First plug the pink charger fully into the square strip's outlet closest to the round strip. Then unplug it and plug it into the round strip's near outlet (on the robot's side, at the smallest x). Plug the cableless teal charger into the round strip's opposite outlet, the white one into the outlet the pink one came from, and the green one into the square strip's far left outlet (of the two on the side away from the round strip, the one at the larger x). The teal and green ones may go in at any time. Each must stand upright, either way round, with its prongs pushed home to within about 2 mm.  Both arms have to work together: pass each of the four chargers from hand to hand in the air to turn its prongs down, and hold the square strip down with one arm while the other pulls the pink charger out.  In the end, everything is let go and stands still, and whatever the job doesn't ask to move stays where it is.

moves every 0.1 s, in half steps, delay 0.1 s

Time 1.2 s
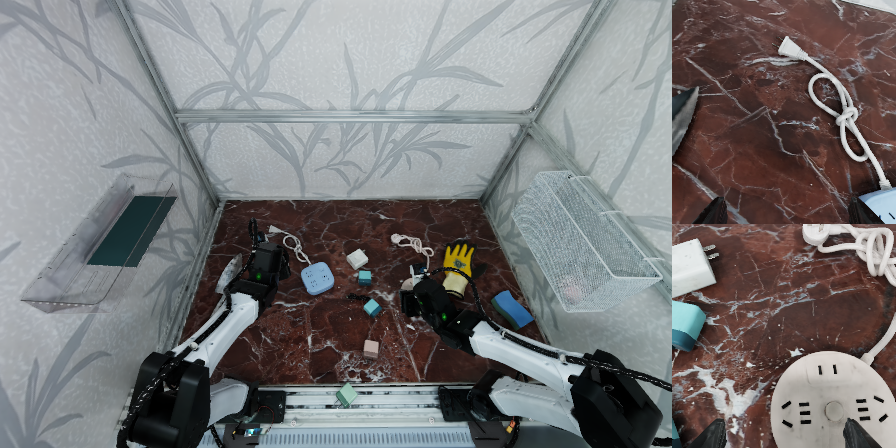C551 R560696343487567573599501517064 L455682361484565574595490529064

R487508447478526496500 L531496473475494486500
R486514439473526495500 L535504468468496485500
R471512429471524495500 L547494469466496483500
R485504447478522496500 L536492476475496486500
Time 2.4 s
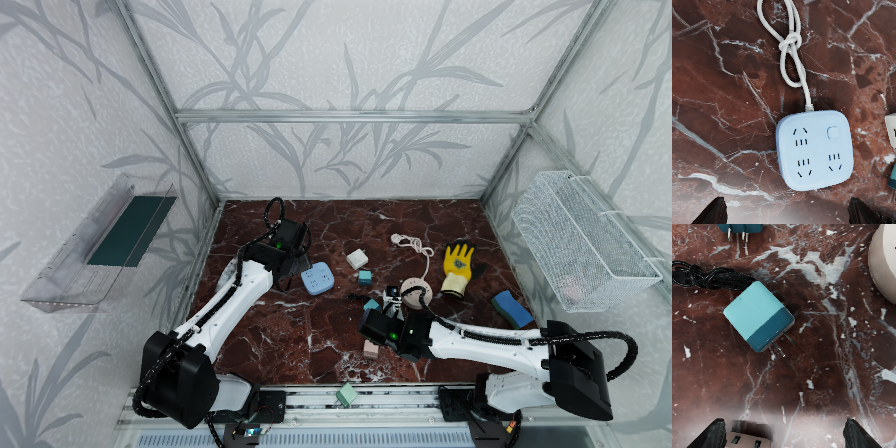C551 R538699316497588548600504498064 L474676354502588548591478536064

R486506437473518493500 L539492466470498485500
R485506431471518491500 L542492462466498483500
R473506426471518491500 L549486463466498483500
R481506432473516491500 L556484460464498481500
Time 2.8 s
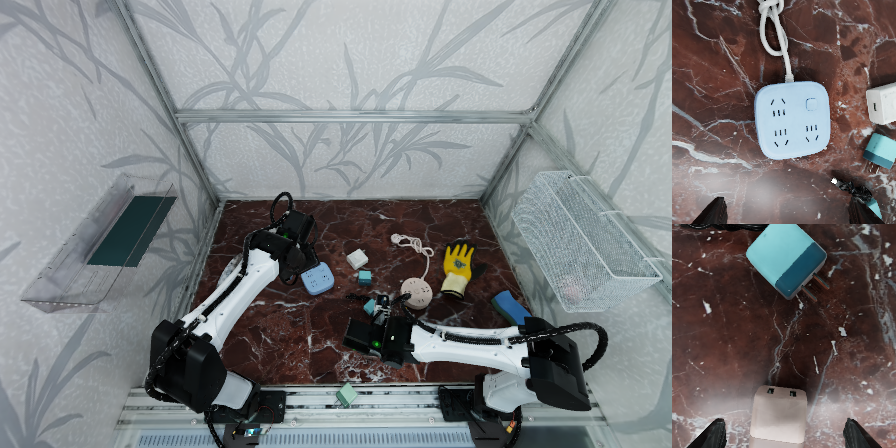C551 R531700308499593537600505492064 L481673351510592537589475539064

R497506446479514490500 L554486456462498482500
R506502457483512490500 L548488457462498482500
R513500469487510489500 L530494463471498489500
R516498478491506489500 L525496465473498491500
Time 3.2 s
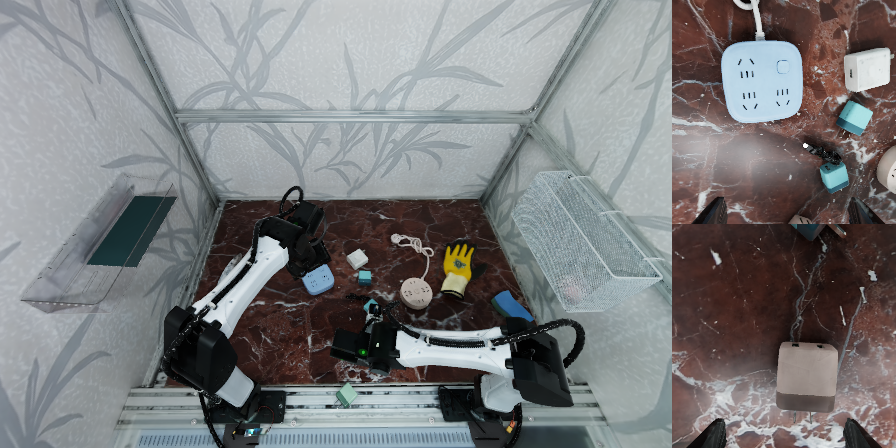C551 R526701301500596528599504486064 L489671349520595524586471542064

R519498486495504488500 L523494468475498492500
R519498490497502490500 L523492474477498492500
R517498490497502490500 L522492476479500494500
R519498490497502490500 L518494476481500494500
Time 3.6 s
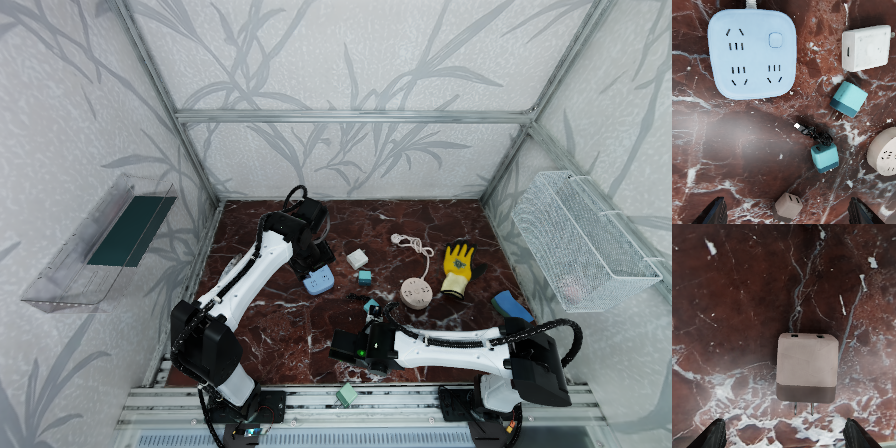C551 R526701300501596526599504485064 L493669347524596516584471545064

R517496492497502490500 L518494476483500494500
R514498495499500492500 L518494476483500496500
R510500497 L518494478483500496500
R506500499 L512496483486500497500
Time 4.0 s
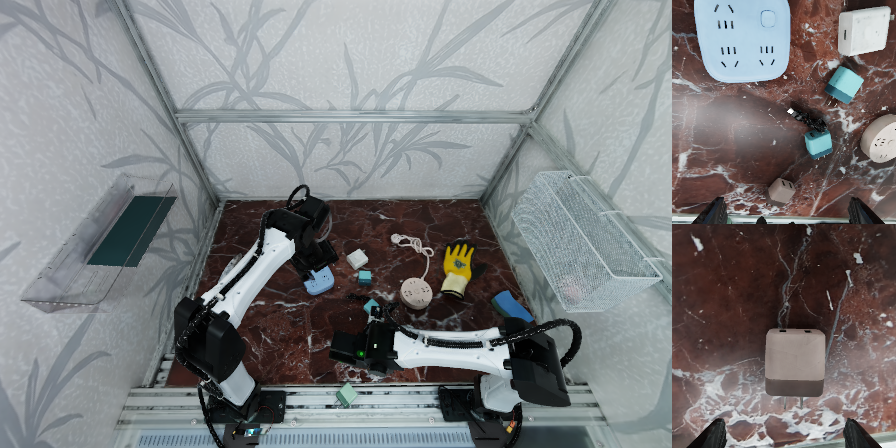C551 R528701299504597525599500484064 L496668345528595511583470547064

L504500483488500499500
L500500484490500501500
L499500488492500503500
L499500488492500503500
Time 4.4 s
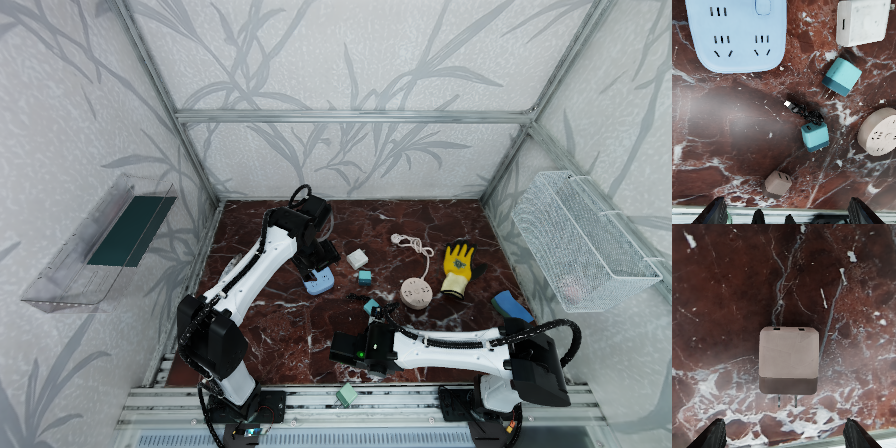C551 R528701298505597525599499484064 L497668344529595508583470547064

L499500490492500503500
L499500490
L499500492
L499500494
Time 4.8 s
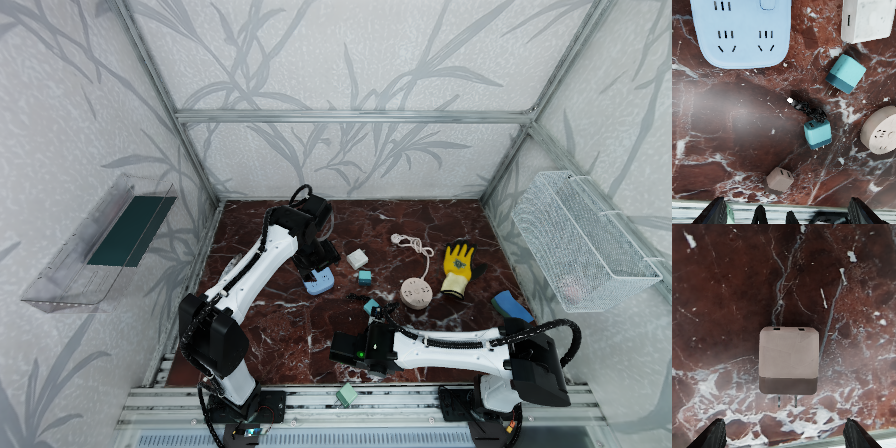C551 R528701298505597525599499484064 L497668343529596506583472548064

hold
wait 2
R503518510500502500500
R506532516500504500500
R508538515
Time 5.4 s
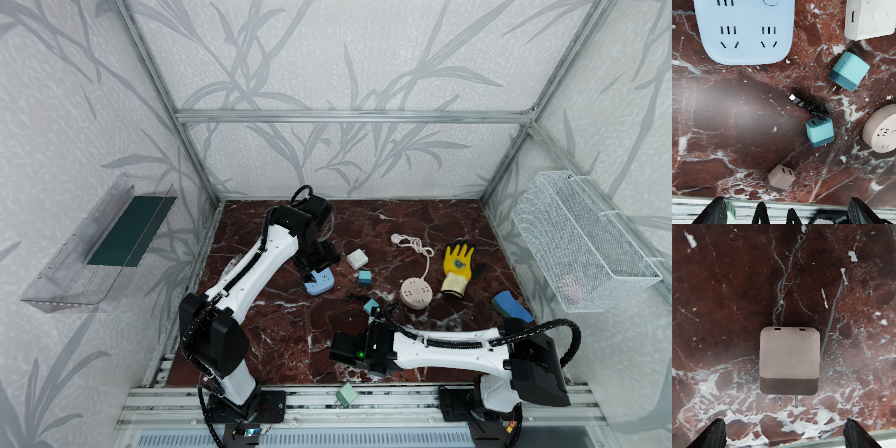C551 R528701298505597525599499484064 L497668343528596505583473548064

R511542513
R507538511
R503534510
R503530508
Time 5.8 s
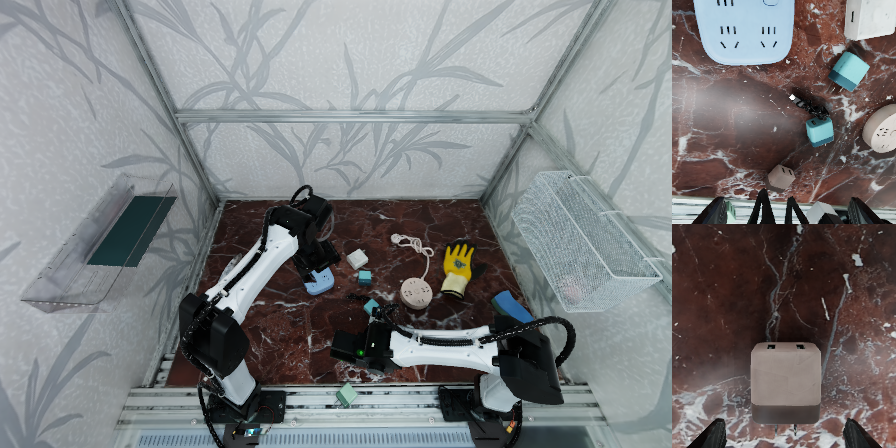C551 R529707300506597525598499482064 L497668343528596505583473548064

R503526508
R505526508
R507526507
R509528507
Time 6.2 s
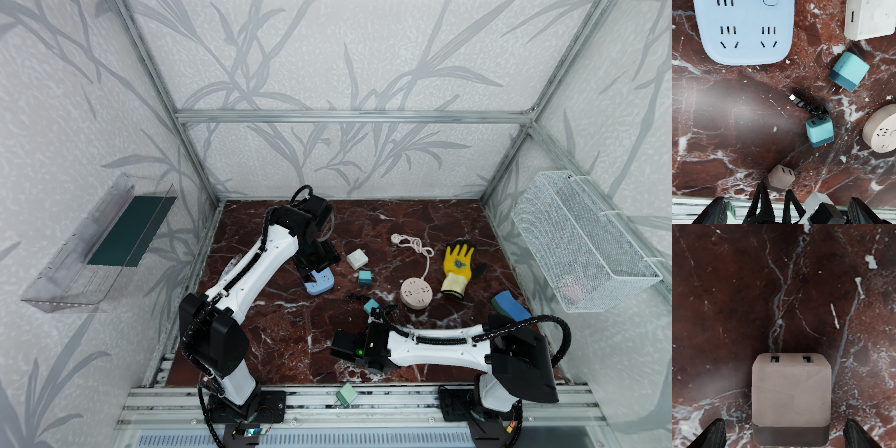C551 R529709301505597525598499482064 L497668343528596505583473548064

R506522503
R506516503
R506510501
R508508501
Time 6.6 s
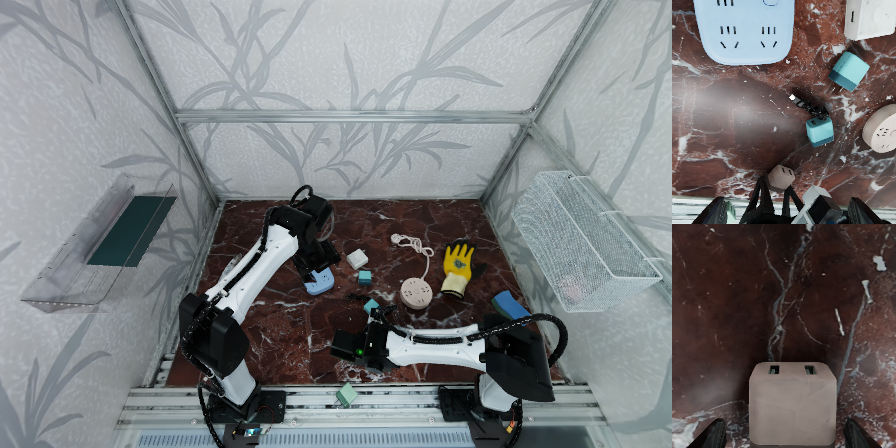C551 R529711302505597525598500482064 L497668343528596505583473548064

R510508501
R510508501
R508508501
R504504500
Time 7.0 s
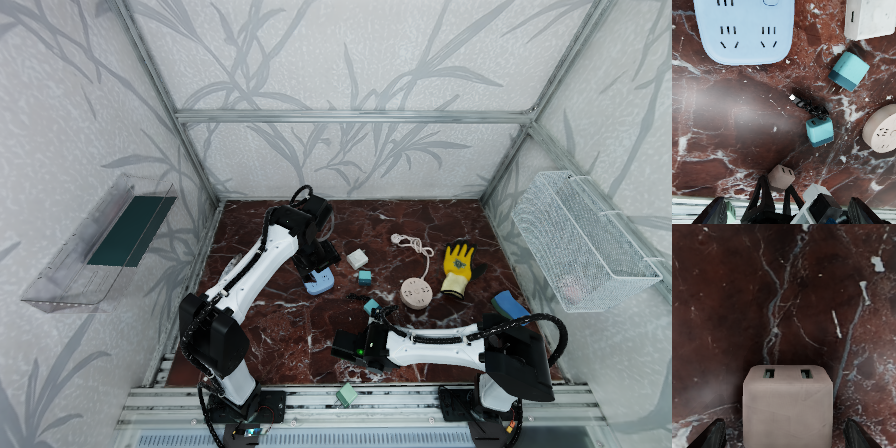C551 R529712302506597525598499483064 L497668343528596505583473548064

hold
hold
hold
R500498500500502502462
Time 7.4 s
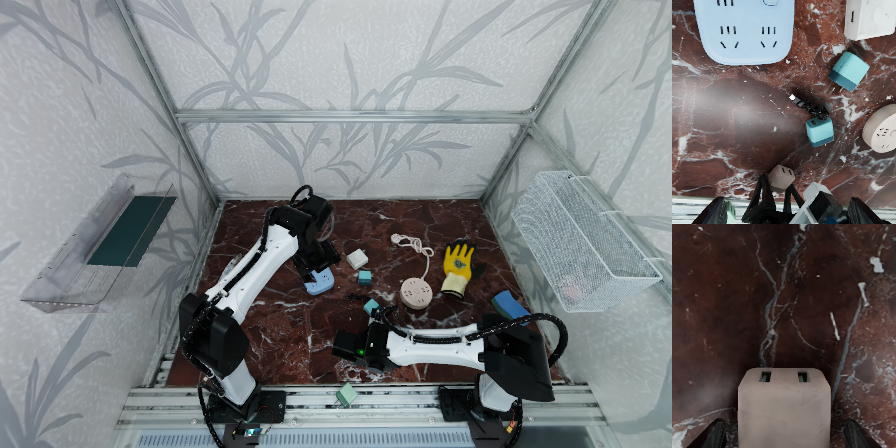C551 R530713302506597525599499483064 L497668343528596505583473548064

R500498500500502502462
R500498500500502500481
R500498500500502500488
R500498500500502500488
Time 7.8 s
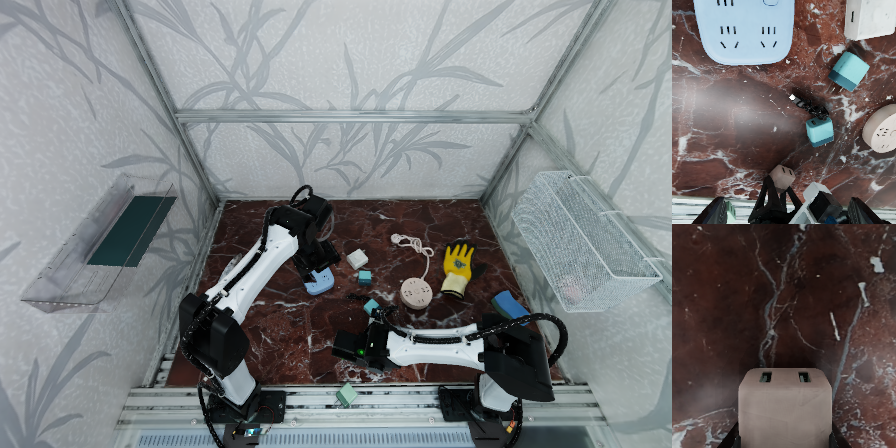C551 R530713302505597525599499483040 L497668343528596505583473548064

R500498500500502500488
R500468500 L506498497498500498500
R500438500502500500490 L512496495495500494500
R498436500 L512496495495498494500
R493424509508496503490 L514496495493498495500
R495426515514492503490 L517496492491498495500
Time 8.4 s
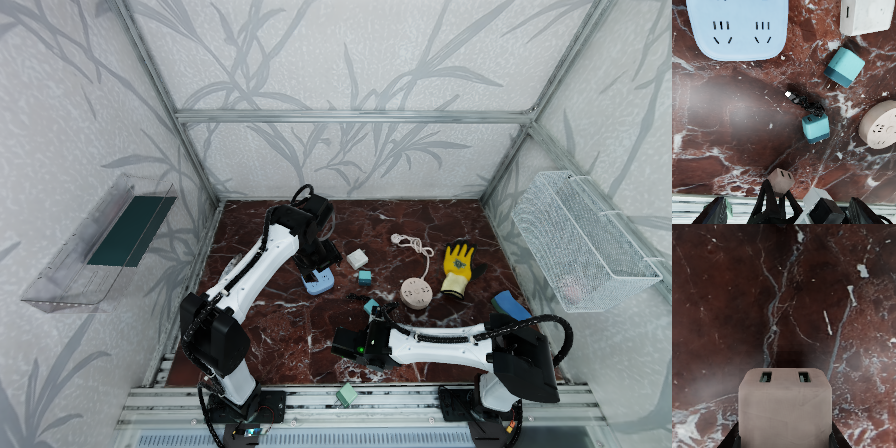C551 R529707302505597525598499483040 L498667343530595504583472548064

R496434524524482500490 L519496492489498493500
R491440533534476499490 L519496488487498493500
R488448539542468498490 L519494488487498491500
R482452542546464497490 L519494488487500491500
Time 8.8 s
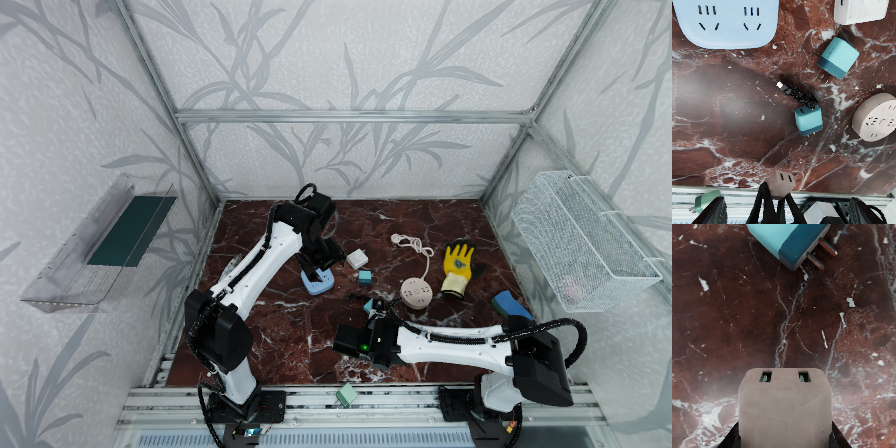C551 R529700305504594535599501488040 L501667342533594501582471550064

R479452546548464499490 L519494486487500491500
R479454548550464501490 L519494486487500493500
R475454549550462501490 L519494486487498493500
R473452549553462503490 L519494486487498493500
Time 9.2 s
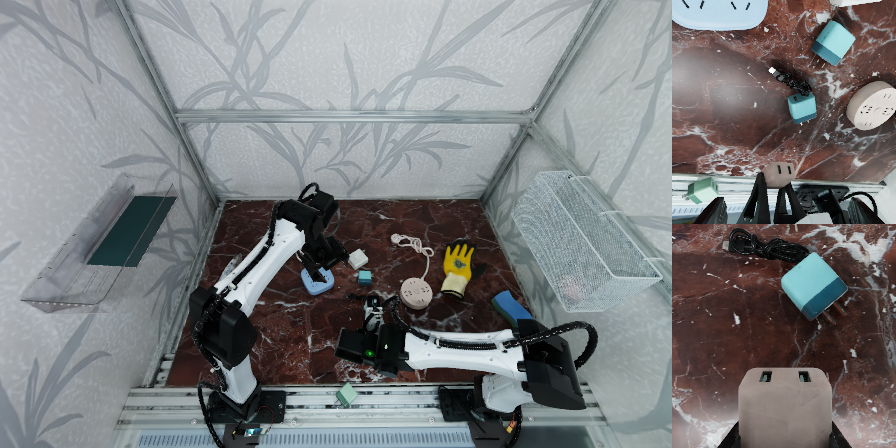C551 R528696311498585553600499505040 L504666341537593496581470551064

R467448550553462505490 L517494486487498493500
R465446550553462505490 L517494486487498493500
R459444548553462507490 L517494486487498493500
R459440550553464507490 L519496486485498493500
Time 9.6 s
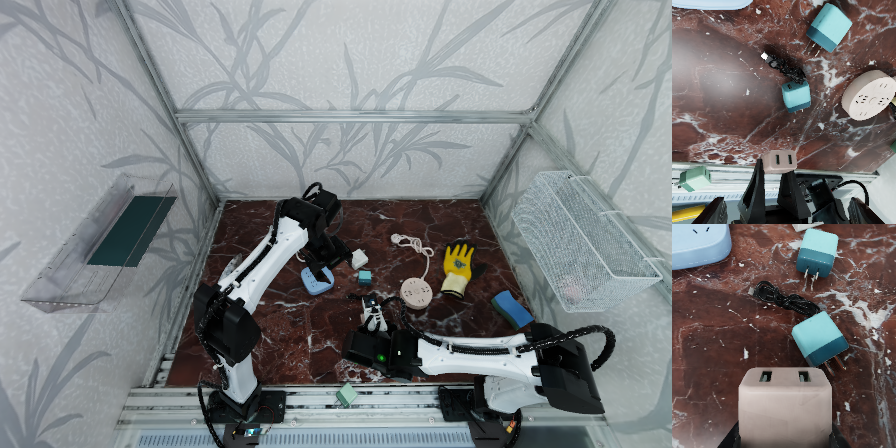C551 R528693317489572568597494523040 L507664340540591492580470553064

R459438550553464509490 L517496488487500493500
R457432553555466511490 L517496488487500493500
R457428553556466513490 L513496489489500493500
R455424553556466513490 L511496489489498495500
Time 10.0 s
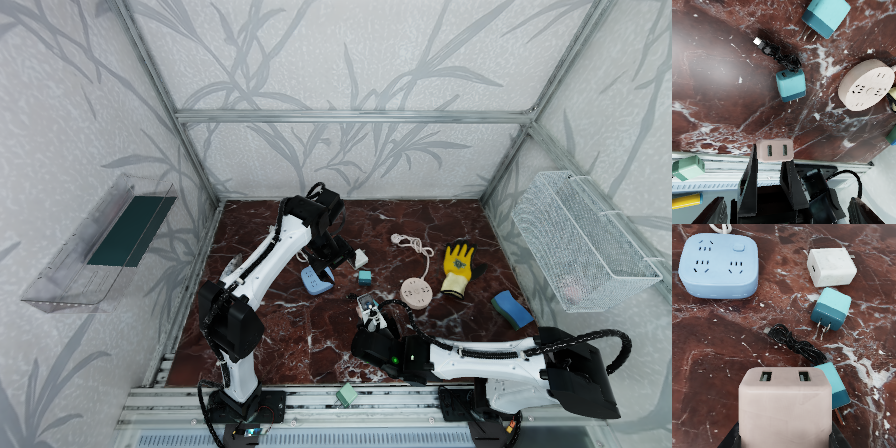C551 R526690322476558578591486538040 L509664340542590488579470554064

R453420549554466515490 L509498489492498497500
R454418543550466517490 L507498491492498497500
R453420531542470518490 L505500491494500497500
R454426525536472519490 L503498494494500497500
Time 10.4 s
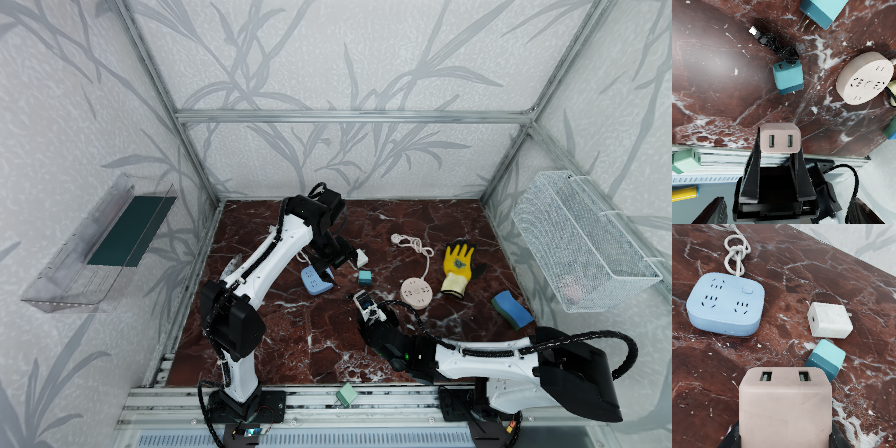C551 R524687330466542584585475547040 L511663339544589486578470555064

R456432519532474519490 L503500494494498499500
R461442516528476517490 L503500494494498499500
R465452514525476514490 L503500494494498499500
R469456509521480514490 L504500496494500499500
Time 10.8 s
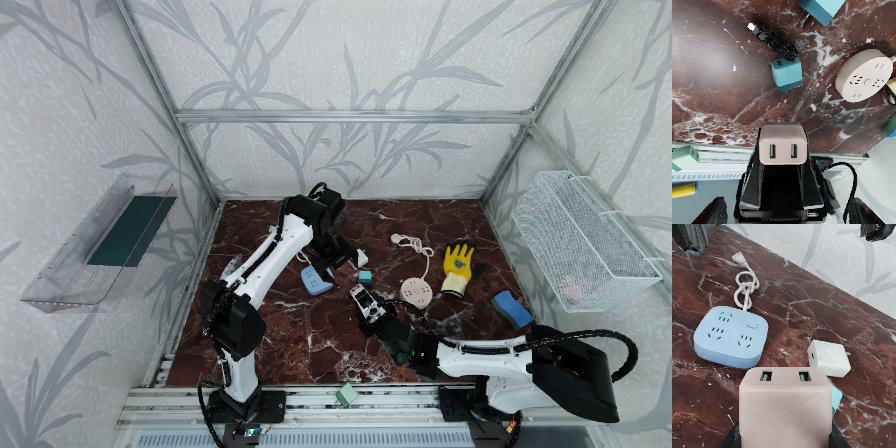C551 R522682333457530585581471551040 L511663338545588485578470555064

R471456507521480514490 L505500493494500497500
R471456507521480514490 L507500493494500497500
R474460505517484512490 L505500493494500499500
R476464502513488513490 L503500494
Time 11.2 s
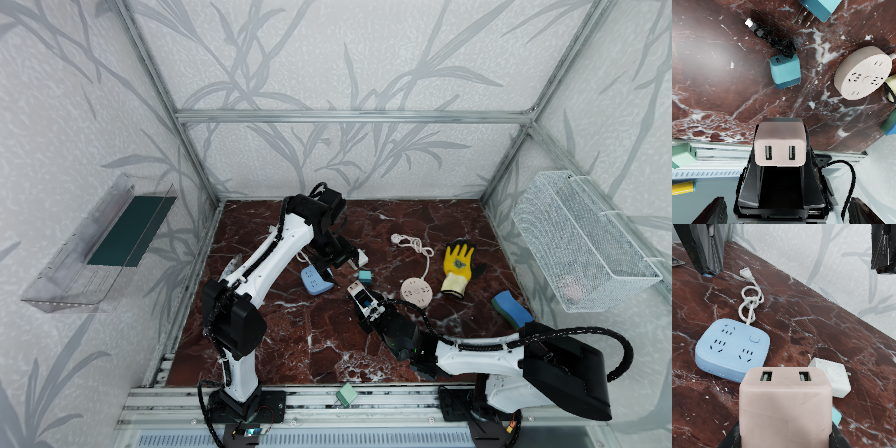C551 R520681335452525584577467554040 L512663338545588484577470556064

R478466498509490513490 L501502494
R482470498507492513490 L499502494
R482472498507492513490 L499502494
R484472498507492513490 L501502494
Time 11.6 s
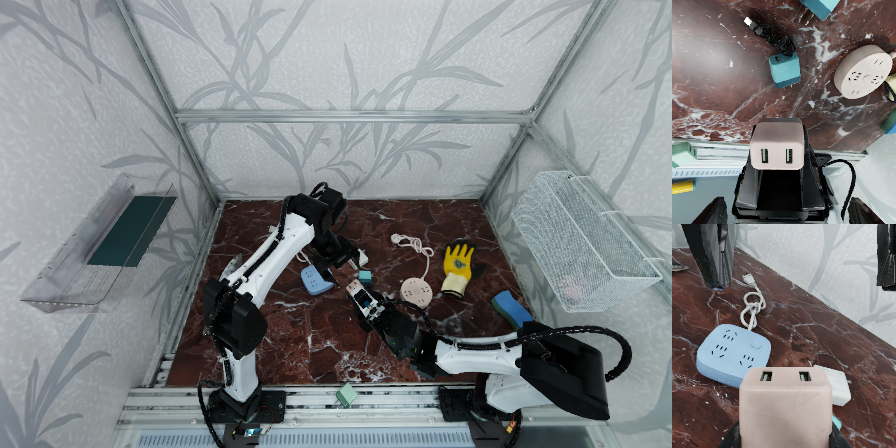C551 R519680335450523584577466555040 L512663338545588484578470555064

R486474499507494511490 L499502494
R490480499505496510490 L500502496
R494488501503498506490
R498494500
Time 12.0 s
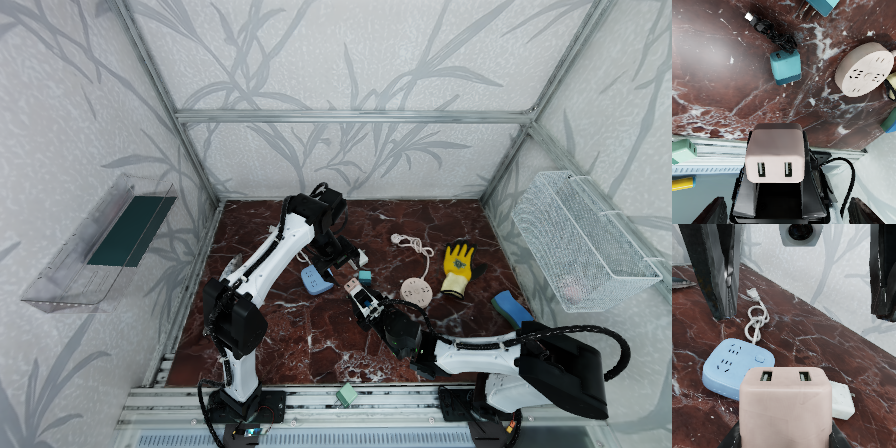C551 R518677335447518583577468556040 L512662338546587483577470556064

hold
hold
hold
L501518492498498498500
L505530485
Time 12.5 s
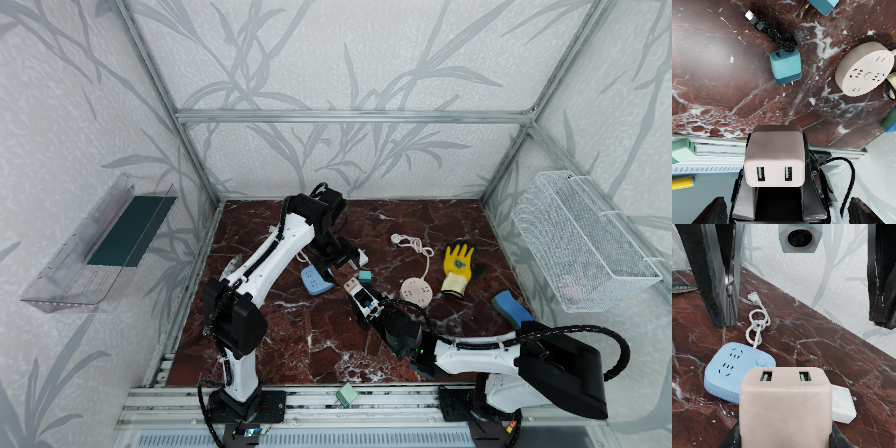C551 R517676335446517583577469556040 L512663337546587482577471556064

L505528487500496496500
L512506495507498493500
L516490502513498491500
L516488502513498491500
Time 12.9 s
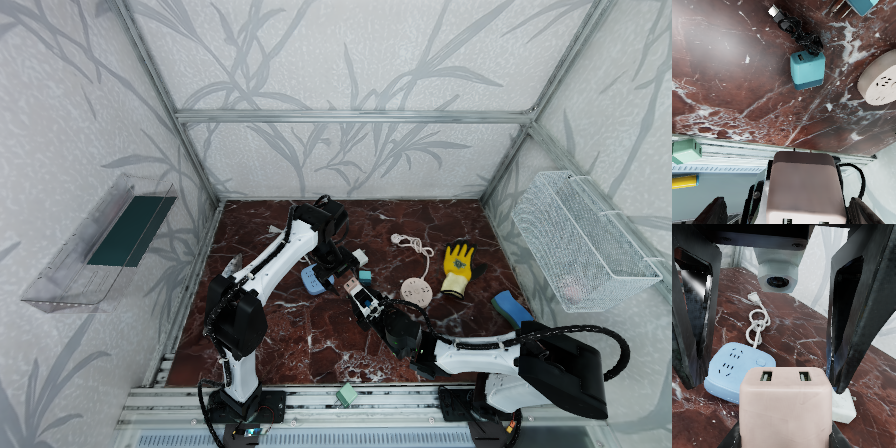C551 R517676335446517583577469556040 L512671335544587477577477559064

L514490501511498491500
L510492501511498493500
L510492503511500493500
L512492501511500493500
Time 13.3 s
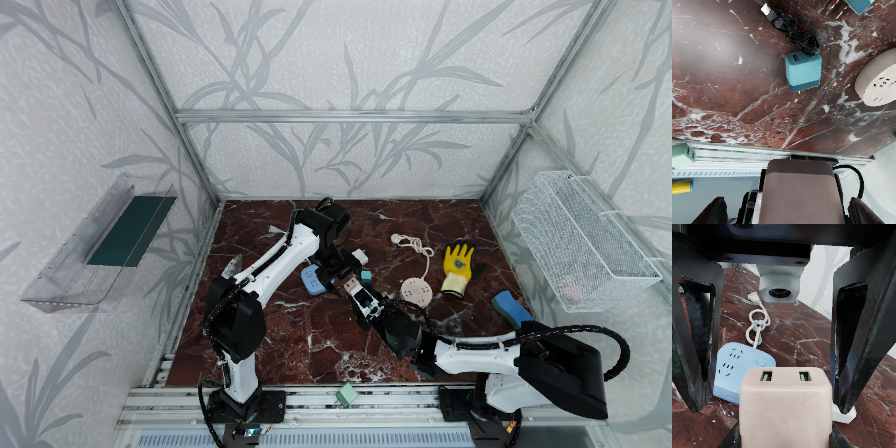C551 R517676335446517583577469556040 L514673334545587478577475559064

L510490503509500493500
L506486503510500495500
L504480504510500495500
L502480504510500495500
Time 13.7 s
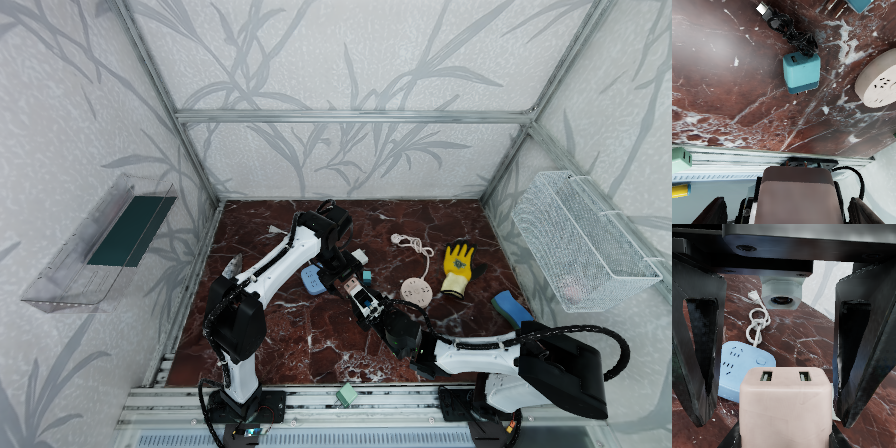C551 R518676335446518583576469556040 L515674334545587479577474559064

L502480504510500495500
L502480504510500495500
L500482502508500495500
L500488500506500497500
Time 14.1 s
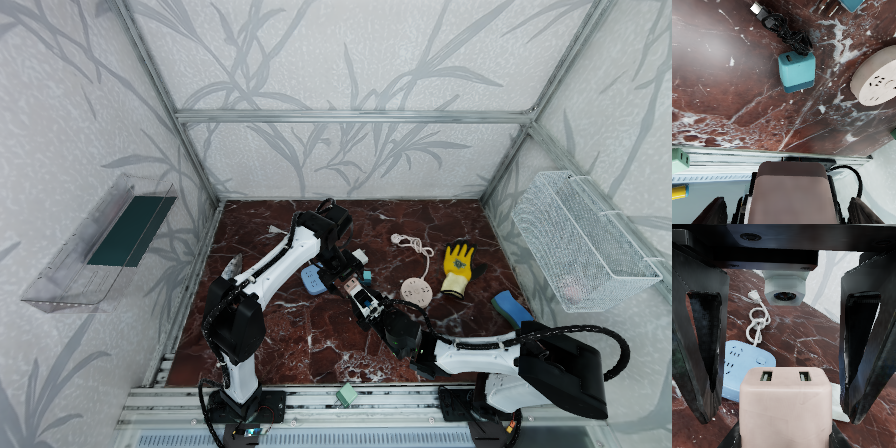C551 R518677335446518583576469556040 L516673334547586481576472558064

L500496500
hold
L498506500
L498504500
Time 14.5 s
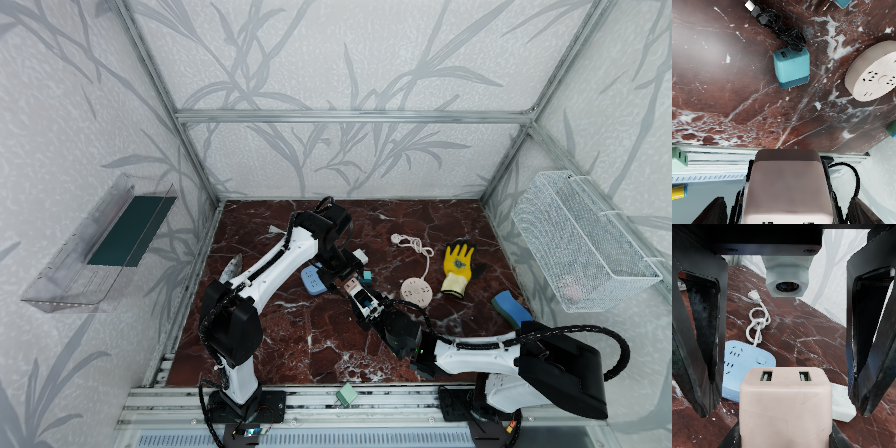C551 R518676335446518583576469556040 L516672334547586482576470558064

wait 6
L500502502500500500463
L500502502500500500463
L500502502500500500481
L500502500500500500488
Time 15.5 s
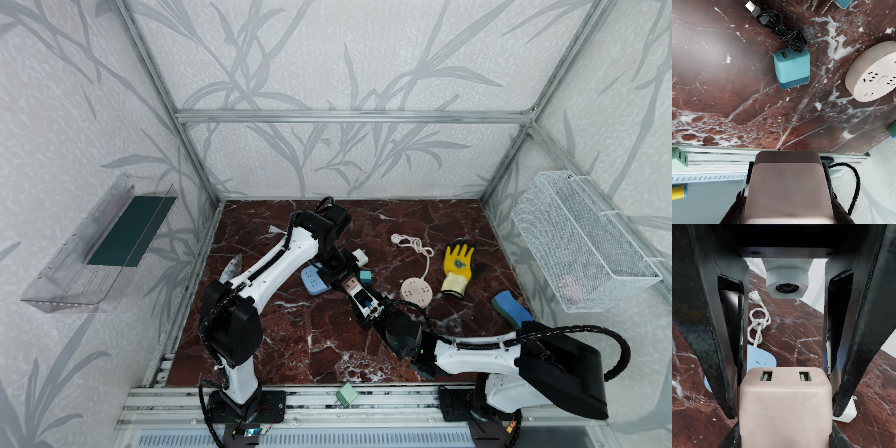C551 R517676335446518582576469557040 L516672334547586482576470558040

L500502500500500500488
L498502500500500500488
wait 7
R500498500500500502523
R500498500500500502523
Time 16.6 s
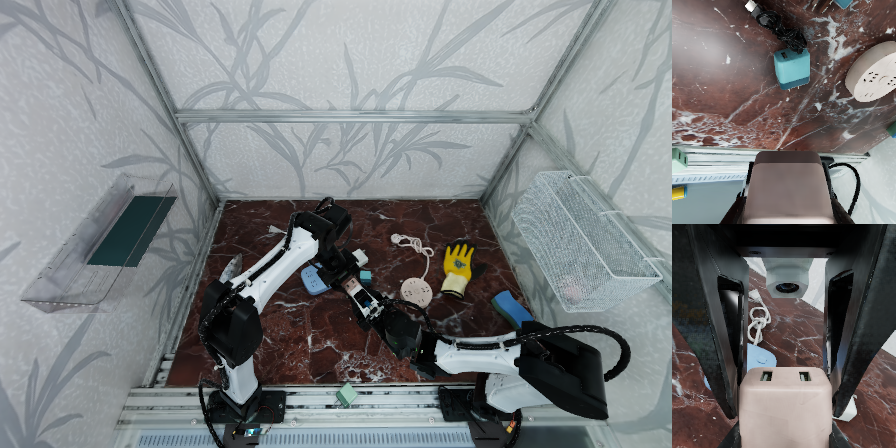C551 R518677335446518582576469557043 L516672334547586482576470558040

R500498500500500502515
L502494502
L504494502
L504494502
